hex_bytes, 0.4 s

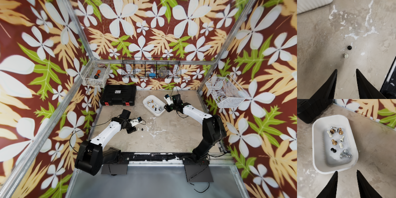R 181 772 532, -36 76 54, 84 2 54, 45. L -110 811 335, 41 89 19, 43 -1 -90, 45. Camera 895, 1 78 63, 100 -1 0

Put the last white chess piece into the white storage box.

6989666787387CE8D580A8037FD80080080080080C
